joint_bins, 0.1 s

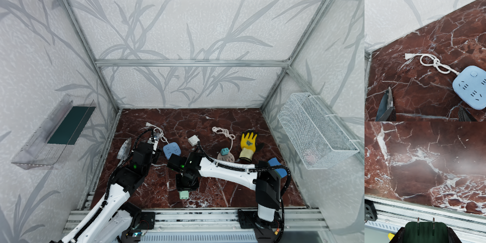R joints 67 111 90 -65 -14 63, 116 63 96, -19 17 -97, 6 -98 -18, 40. L joints -26 49 40 -21 -22 10, 292 222 219, 88 -3 -48, -22 -91 -34, 60. Camera -80 77 864, 63 -1 -78, -1 -100 1

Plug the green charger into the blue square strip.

121 131 134 126 123 128 73 118 128 132 117 115 114 168
